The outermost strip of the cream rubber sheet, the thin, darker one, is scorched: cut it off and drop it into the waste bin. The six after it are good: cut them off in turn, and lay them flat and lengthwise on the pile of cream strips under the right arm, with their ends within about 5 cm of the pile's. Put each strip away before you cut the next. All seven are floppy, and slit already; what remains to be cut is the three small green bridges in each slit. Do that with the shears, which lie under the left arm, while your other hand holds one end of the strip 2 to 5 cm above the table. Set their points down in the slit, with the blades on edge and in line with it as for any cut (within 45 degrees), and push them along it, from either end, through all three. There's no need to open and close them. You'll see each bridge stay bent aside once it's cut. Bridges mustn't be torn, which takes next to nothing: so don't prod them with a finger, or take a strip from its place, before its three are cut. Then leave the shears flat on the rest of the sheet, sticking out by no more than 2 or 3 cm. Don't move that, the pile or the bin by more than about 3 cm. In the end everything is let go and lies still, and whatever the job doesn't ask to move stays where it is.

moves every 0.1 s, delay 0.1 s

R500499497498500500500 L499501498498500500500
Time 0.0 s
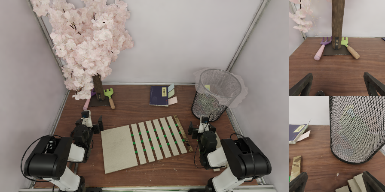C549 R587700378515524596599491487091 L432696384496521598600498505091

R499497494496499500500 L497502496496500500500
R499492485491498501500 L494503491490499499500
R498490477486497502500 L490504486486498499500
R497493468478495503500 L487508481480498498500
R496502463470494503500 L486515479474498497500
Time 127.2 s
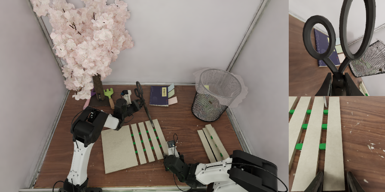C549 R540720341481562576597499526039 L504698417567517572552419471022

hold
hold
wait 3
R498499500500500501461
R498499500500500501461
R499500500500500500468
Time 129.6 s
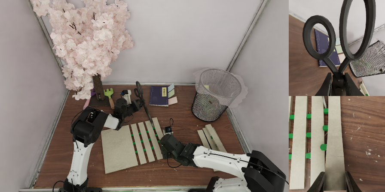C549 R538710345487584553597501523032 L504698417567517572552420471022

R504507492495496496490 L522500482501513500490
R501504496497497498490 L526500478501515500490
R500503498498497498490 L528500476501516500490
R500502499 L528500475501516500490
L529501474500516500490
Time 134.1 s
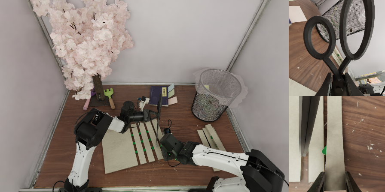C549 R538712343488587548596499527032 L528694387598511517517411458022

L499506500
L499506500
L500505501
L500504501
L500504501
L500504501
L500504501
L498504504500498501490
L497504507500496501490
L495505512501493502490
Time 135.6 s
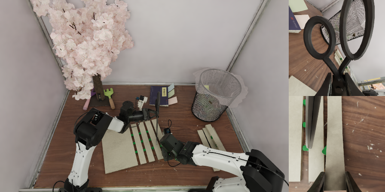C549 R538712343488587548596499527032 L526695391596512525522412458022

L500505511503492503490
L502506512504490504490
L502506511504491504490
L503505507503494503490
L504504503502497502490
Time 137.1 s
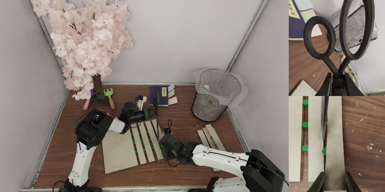C549 R539712343488587548596499527032 L526697395592515536531415457022

L500498501
L500498501
L500498501
L500498501
L500498501
L500498501
L500498501
L500498501502500500490
L501498500504501501490
L502498499505502502490
L506498495505503502490
L510498491505504501490
L514497485504506501490
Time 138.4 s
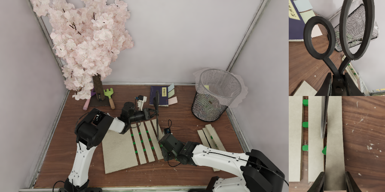C549 R539712343488587548596499527032 L526697395592515536532418453022

L518497481504508500490
L519497479503508500490
L518497479502509500490
L516497479501509499490
R498499500 L516496479500509499490
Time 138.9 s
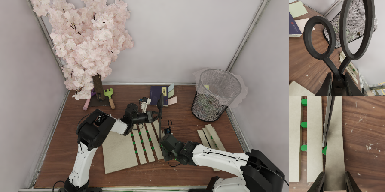C549 R539712343489587548596498526032 L532697389594515530529419449022

R497499500 L513496479499509498490
R497499500 L512496480499510498490
R497499500 L506496483497510498490
R497499501 L501495487495509497490
R497499500 L495495493493507497490
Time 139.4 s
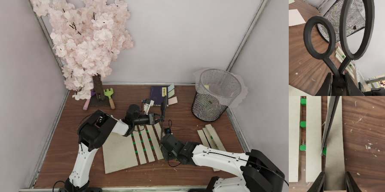C549 R539712343489587548596498526032 L535697385597514521524418448022

R497499500 L490495498492505497490
R497499500 L489496501492504497490
L488496504493502497490
L489496504494501498490
L490496503495501498490
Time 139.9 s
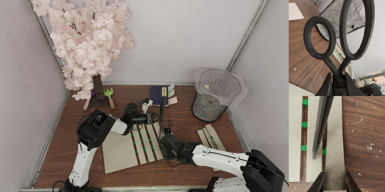C549 R539712343488587548596499526032 L532697385598513518520414453022

L491496502495502498490
L491496502495502498490
L492496502496502498490
L495496500497502498490
L497497499498502499490
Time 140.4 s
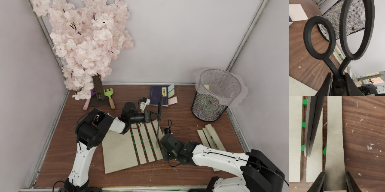C549 R539712343488587548596499526032 L529696387598513518519412457022

L498497498
L499497498
L498497499
L498497499
L499497500
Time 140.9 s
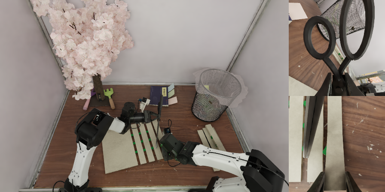C549 R538712343487587548596499526032 L529696386598513516518411457022

L499497500
L500497500
L500497500
L500498500
L500498501
L500498500
L500498500
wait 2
R502495500 L499499501499499500490
R504489501 L498499502499498500490
R506475503 L495499505497496499490
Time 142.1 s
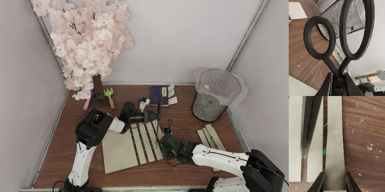C549 R538711343488587548596499526032 L529696386598512515518411458022

R509462504 L492499508496495499490
R509463504 L492500509496494499490
R512462502 L491500510497493499490
R514465500499498498490 L491500509496493499490
R516461500498498497490 L490500509496492499490
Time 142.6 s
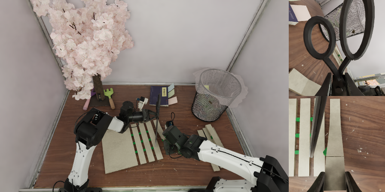C549 R540697346487586549597500524032 L526696389597513519519409464022

R512468500 L491500507497493499490
R512467499 L490500507498493499490
R513467498499498498490 L488501507498493500490
R514459500 L487501507497492499490
R511466500 L489500506498493499490
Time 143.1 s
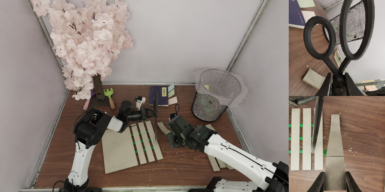C549 R544683348488587548597500524032 L523697392596514525521407470022

R512466499 L488499506499492499490
R513467498499497498490 L488497507500492499490
R514459501499497499490 L486497508500491499490
R510469501500497499490 L488495506500493499490
R516476501499497498490 L486494508501492499490
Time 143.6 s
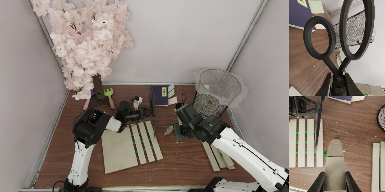C549 R547668350487586550597501523032 L520699395594515531523406475022

R523481501497497497490 L485493509501491499490
R525478504498497498490 L485493508501491499490
R529480507500497499490 L484492508501491499490
R533488506500495499490 L483491509502490499490
R537494506499495499490 L483491509502490498490
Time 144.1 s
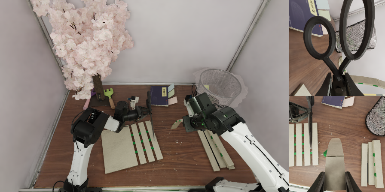C549 R559660353490587548598500520032 L515700399591517539526406480022

R538493506500494499490 L483492509502490498490
R536490506502493500490 L483492508503491498490
R535490507503492501490 L483491508503491499490
R522491505504491501490 L487489506504493499490
R522492506504491501490 L488488505504493499490
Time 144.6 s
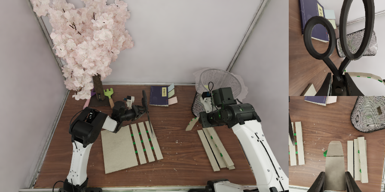C549 R576659356494588546599499516032 L510701402587518546528405484022

R524492508503491501490 L487488505504493499490
R532492511503493501490 L486490505504492499490
R524494510503493501490 L487491504504493499490
R521496509502492501490 L487491505504493499490
R524494510503491501490 L486490505504493499490
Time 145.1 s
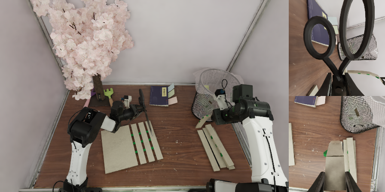C549 R591658359493588546599498517032 L506701405583519552530406486022

R531493512503492502490 L486489505505492499490
R524494510503493501490 L487488504505493499490
R521500509503492501490 L487488504505493499490
R523503509503492501490 L486487505506493499490
R521503509503493502490 L487487505506493499490
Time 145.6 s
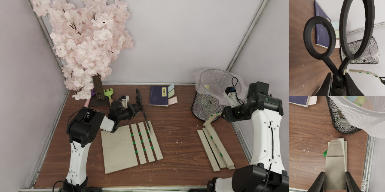C549 R604658363493589546598499519032 L503702407580520556532406488022

R521511503503495501490 L486487505506493499490
R514518496504494501490 L485487505507493500490
R509523484505494502490 L486487504507493500490
R506524474505494501490 L487486503507493500490
R501515476506494500490 L490486502508495500490
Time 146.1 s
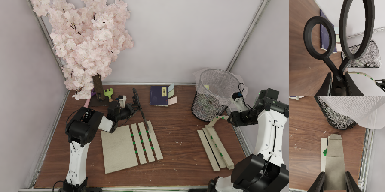C549 R614667358491590543598501517032 L498703409576521561533406490022

R500514475506494499490 L492485501508496501490
R501518474506494500490 L492485501509496501490
R502521474505494501490 L492486501509496501490
R501525475504494501490 L493486500509497502490
R499527478505493500490 L494487500509498502490
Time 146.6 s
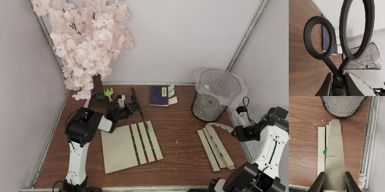C549 R617675346492589544598500517032 L497702410575520563535407489022

R497526480505493500490 L495486500510498502490
R497528482505494500490 L496487499510498502490
R498531485506494500490 L496487499510498502490
R498531486506494500490 L496487499509498502490
R498534488506494500490 L496487499509498502490
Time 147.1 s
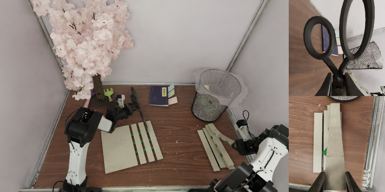C549 R618689336491590543598501518032 L497702410574520564537408486022

R498532491506494500490 L496488499508498502490
R497532493506494500490 L496488498508498502490
R496521498506495500490 L497488499507499501490
R495518500506495500490 L499489500506499500490
R495517500506496501490 L500492501504500500490
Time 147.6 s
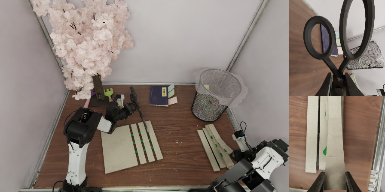C549 R620699332492589544598499520032 L496700410573518566539410480022

R494519499505497502490 L500497500
R493518499504497502490
R493515500504497502490 L500503499
R493513500504497502490 L500503499
R493512500504497503490 L500503500
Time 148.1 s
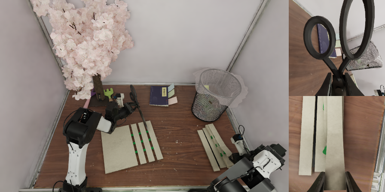C549 R620705330492589545598498521032 L496698410573516566539411478022

R492512500503497503490 L500503500
R492512499503497503490 L500502500
R491511499503498503490 L500503500
R491508500503498504490 L500502500
R491506500503498504490 L500502500
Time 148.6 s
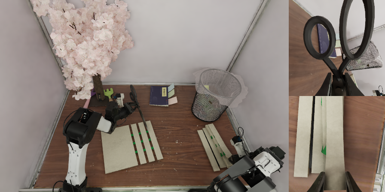C549 R621708330493589546598497521032 L496698410573516566539411478022

R491505501503498504490 L500502500
R490504501503498504490 L500502500
R490504500503498504490 L500502500
R491503500502498503490
R492502500502499503490
